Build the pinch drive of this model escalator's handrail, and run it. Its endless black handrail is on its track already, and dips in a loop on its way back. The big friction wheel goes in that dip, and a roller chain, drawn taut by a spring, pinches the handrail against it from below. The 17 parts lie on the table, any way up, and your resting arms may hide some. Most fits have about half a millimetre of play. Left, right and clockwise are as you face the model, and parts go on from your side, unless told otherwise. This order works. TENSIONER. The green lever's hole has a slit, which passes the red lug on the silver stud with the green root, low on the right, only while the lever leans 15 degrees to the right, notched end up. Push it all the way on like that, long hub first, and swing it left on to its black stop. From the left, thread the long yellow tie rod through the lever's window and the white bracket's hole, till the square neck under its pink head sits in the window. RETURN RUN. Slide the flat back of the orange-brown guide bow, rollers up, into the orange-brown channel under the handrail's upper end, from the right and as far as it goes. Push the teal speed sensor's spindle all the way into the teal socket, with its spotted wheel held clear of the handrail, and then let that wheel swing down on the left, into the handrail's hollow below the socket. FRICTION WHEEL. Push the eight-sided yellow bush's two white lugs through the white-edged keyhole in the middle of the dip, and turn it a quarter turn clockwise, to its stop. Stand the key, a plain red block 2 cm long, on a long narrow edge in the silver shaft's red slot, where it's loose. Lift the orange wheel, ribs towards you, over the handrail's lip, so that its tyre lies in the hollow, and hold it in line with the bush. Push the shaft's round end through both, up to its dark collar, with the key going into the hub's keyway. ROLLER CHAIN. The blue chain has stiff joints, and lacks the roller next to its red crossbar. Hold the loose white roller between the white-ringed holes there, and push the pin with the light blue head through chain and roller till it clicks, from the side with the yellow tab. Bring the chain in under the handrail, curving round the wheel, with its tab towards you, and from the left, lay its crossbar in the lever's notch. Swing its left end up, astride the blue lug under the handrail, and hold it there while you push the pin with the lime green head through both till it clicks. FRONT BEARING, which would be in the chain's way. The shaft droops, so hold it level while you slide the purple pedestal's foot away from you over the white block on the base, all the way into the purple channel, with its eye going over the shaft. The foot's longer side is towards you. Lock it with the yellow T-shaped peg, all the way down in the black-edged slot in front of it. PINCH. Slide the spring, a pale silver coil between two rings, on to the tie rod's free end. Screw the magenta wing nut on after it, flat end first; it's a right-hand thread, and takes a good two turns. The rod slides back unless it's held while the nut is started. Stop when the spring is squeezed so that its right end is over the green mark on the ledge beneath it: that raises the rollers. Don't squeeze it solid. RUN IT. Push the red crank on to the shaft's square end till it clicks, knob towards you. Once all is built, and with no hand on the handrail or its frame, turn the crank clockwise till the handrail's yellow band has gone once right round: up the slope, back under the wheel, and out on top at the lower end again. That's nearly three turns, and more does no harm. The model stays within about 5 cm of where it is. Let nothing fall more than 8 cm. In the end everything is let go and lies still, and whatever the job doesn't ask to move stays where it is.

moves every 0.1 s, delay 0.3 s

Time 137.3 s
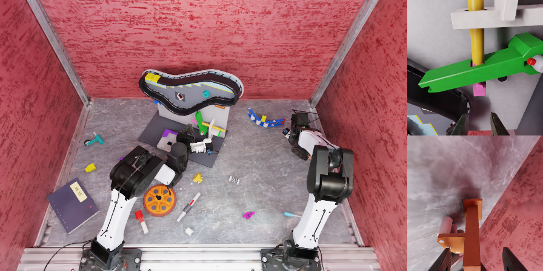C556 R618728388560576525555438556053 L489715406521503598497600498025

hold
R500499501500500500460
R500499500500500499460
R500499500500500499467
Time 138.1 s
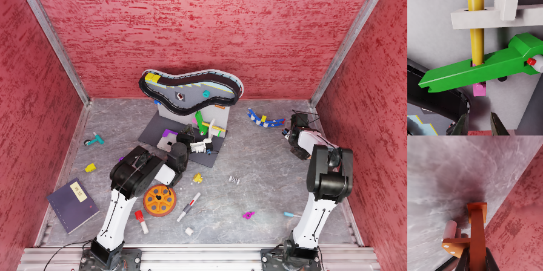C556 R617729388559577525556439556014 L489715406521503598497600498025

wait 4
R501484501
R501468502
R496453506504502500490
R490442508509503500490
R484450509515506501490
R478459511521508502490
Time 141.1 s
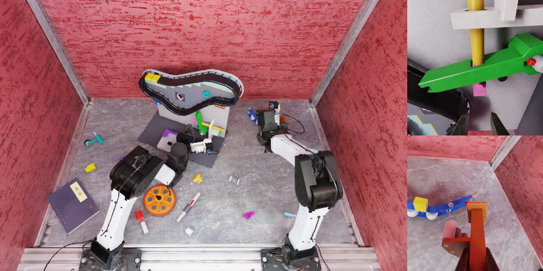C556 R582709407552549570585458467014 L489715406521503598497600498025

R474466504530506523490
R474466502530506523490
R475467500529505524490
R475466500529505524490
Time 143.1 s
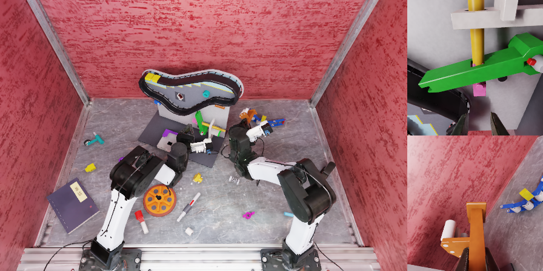C556 R545696400530514594555578471014 L489715406521503598497600498025

R484469483519497531490
R485469483518496531490
R485468483518496531490
R485469483518495531490
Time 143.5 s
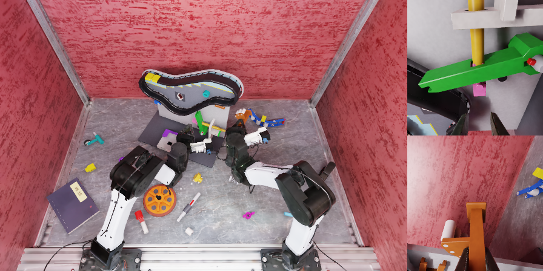C556 R540693396526508596534592483014 L489715406521503598497600498025

R486471483517495530490
R488472484516495529490
R490474487514495526490
R491475489512495524490
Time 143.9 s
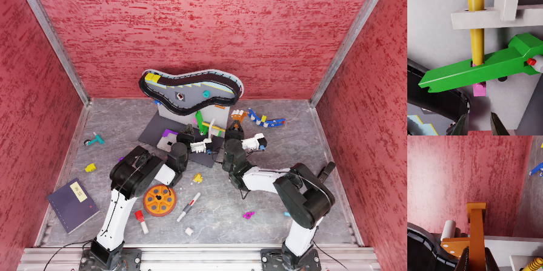C556 R535690392522502598510599496014 L489715406521503598497600498025

R492480496510496519490
R493483502508497514490
R494486505507498510490
R493488508505498507490
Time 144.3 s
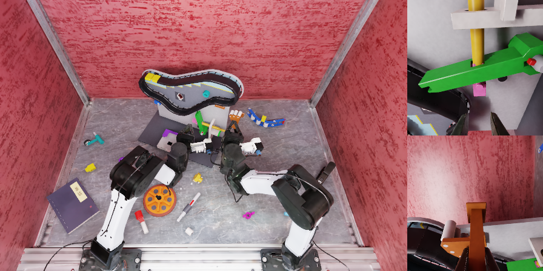C556 R532687390519497598489599505014 L489715406521503598497600498025

R493490509504498505490
R493489509504498505490
R492491509503498504490
R493492508503498503490
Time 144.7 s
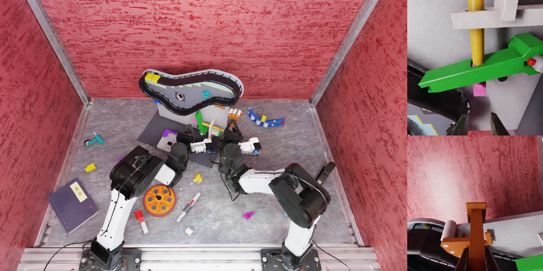C556 R531686391519496598482598508014 L489715406521503598497600498025

R495492506503498503490
R497492504503498502490
R498491503503498502490
R498490503503498503490
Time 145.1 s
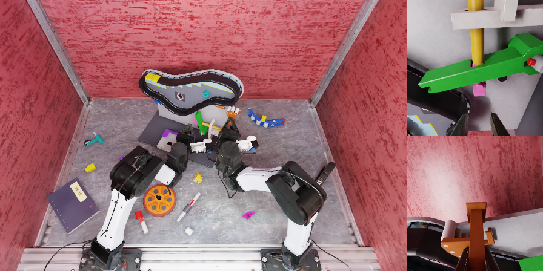C556 R529686393519495598480598509014 L489715406521503598497600498025

R497490502503498503490
R497490502503498503490
R498491502503498502490
R498493501502498502490
R498495500
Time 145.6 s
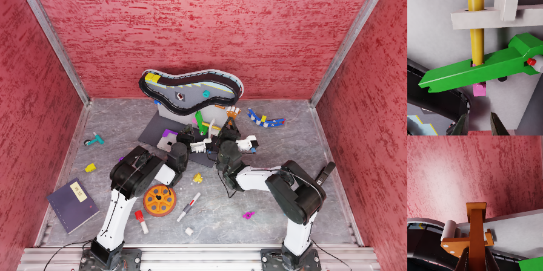C556 R529686393519495598480598509014 L489715406521503598497600498025

R498497500
R498497500
R499497500
R500497499
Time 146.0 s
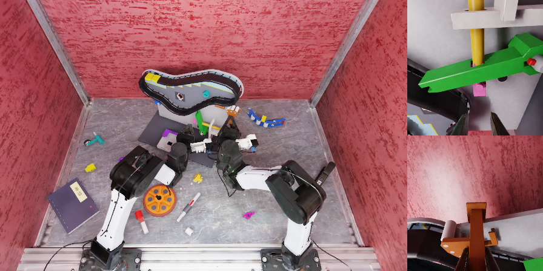C556 R529685394518494598478597510014 L489715406521503598497600498025

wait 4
R499499498
R498499497
R498499497
R500499497
R499498498
R498498498
R498498498
R497498498
R497498498
R497498498
R497498499
R498498499
hold
hold
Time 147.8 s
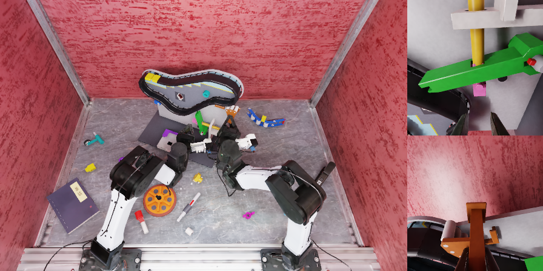C556 R528684394517493598478597510014 L489715406521503598497600498025

hold
hold
hold
hold
hold
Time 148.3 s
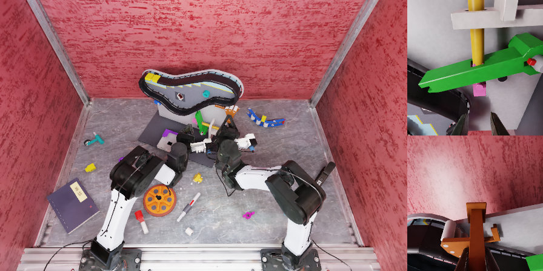C556 R527684394517493598478597511014 L489715406521503598497600498025

hold
R498501500
R497501501
R496502502501500500490
R496503503
R496505504
R495507504
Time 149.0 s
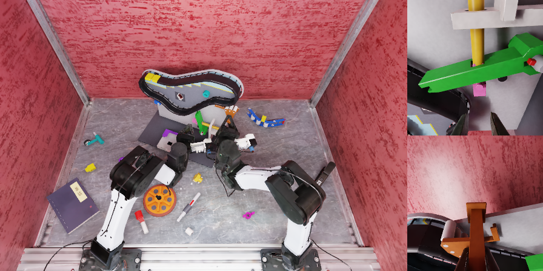C556 R527684393517493598477597511014 L489715406521503598497600498025

R495509504
R495510503
R496511503
R496510503
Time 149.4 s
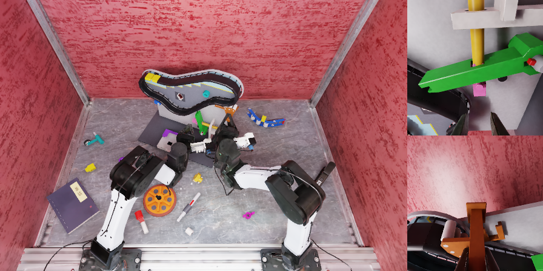C556 R526682394518492598476596512014 L489715406521503598497600498025

R497511504
R497511503
R497511503
R496510503
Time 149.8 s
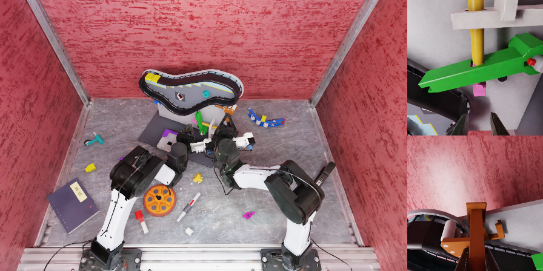C556 R526682394518492598476596512014 L489715406521503598497600498025

R496511503
R497509503
R498506502
R498505502
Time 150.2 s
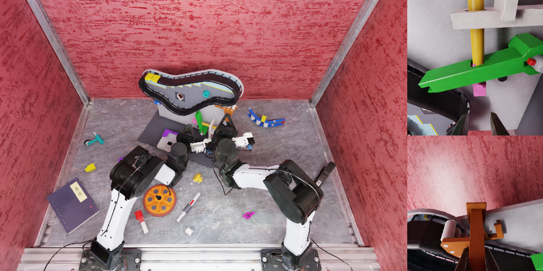C556 R525683394518492598477596512014 L489715406521503598497600498025

R498505502
R498505502
R498503501
hold
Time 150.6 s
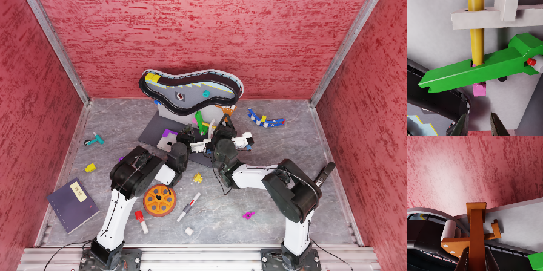C556 R525684395518492598477597512014 L489715406521503598497600498025

hold
hold
R499500501
hold
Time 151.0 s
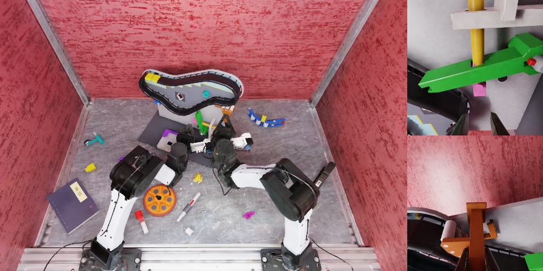C556 R524685395517493598478597511014 L489715406521503598497600498025

R499502501
R499503500
R499504500
R499503500
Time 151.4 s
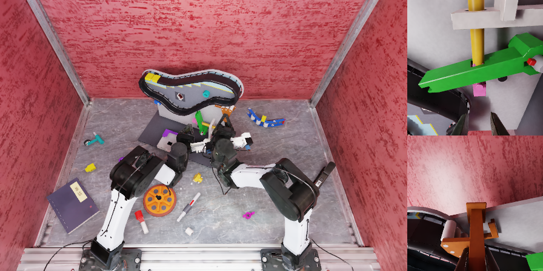C556 R524684395518492598477597512014 L489715406521503598497600498025

R499503500
R499504500
R499504500
R499504500
